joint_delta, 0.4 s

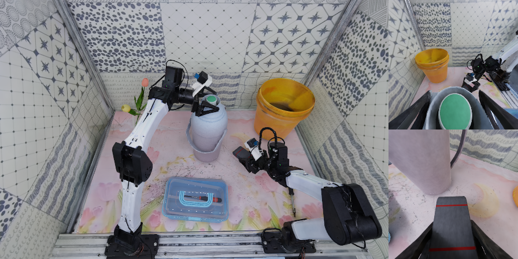R joints 7 78 30 10 -24 -19, 343 -184 94, 64 51 -57, 63 -78 1, 53. L joints -22 123 134 -41 66 31, 431 -21 368, -2 -98 -21, -100 2 -2, 80. Camera -133 69 885, 63 -1 -77, -1 -100 0

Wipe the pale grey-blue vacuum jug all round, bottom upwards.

R529670544649470486488 L500511506499498500484
